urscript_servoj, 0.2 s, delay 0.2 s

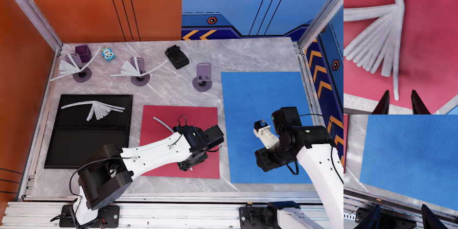R joints 3 70 51 -72 1 -16, 177 -293 111, 0 0 -100, 35 -94 -1, 58. L joints -61 119 87 -56 0 -85, 192 -41 36, 1 -3 -100, 41 -91 3, 31. Camera 18 4 863, 40 3 -92, 1 -100 -2
servoj([0.0551, 1.2168, 0.8857, -1.2573, 0.0143, -0.2848]) # right
rq_move(98) # right
servoj([-1.0565, 2.0848, 1.5206, -0.9775, 0.0030, -1.4901]) # left
rq_move(169) # left

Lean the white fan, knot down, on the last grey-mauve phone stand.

rq_move(96) # right
servoj([-1.0575, 2.1160, 1.4901, -0.9478, 0.0051, -1.4912]) # left
rq_move(168) # left
